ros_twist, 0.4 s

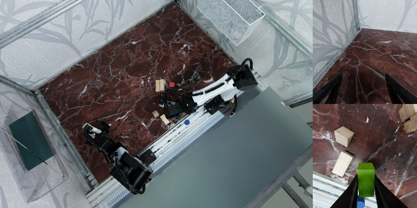R 119 -29 40, 23 12 -97, 47 -88 0, 29. L 312 395 70, 88 26 -39, 29 -96 0, 92. Camera -10 188 1064, 21 -16 -96, -60 -80 0

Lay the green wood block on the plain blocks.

right_twist: {linear: {x: 0.119, y: -0.025, z: 0.045}, angular: {x: -0.02, y: 0.00, z: 0.24}}
right_gripper: {position: 0.017}
left_twist: {linear: {x: 0.000, y: 0.000, z: 0.000}, angular: {x: 0.00, y: 0.00, z: 0.00}}
left_gripper: {position: 0.092}
